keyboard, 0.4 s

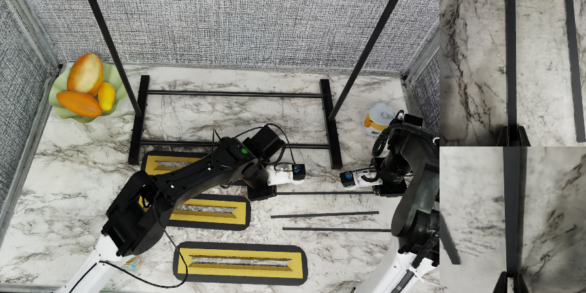R 423 873 368, 7 100 -5, 0 5 100, 7. L 141 879 367, 49 87 -3, 0 -4 -100, 7. Camera 893, 0 87 50, 100 0 0

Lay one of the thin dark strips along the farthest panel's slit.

R> a47 r12 w12 e1 x3 L> a47 r12 w14 e1 x3
